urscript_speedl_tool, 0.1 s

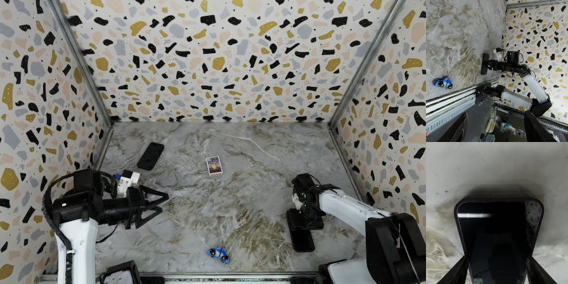R 334 862 334, 5 100 -1, 100 -5 1, 64. L -135 598 292, 85 40 35, 37 -92 16, 59. Camera 889, 1 76 65, 100 -1 0

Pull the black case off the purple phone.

speedl(in_tool([0.007, 0.001, 0.005, -0.01, 0.04, -0.01]), a=5) # right
rq_move(75) # right
speedl(in_tool([0.000, 0.000, 0.000, 0.00, 0.00, 0.00]), a=5) # left
rq_move(90) # left
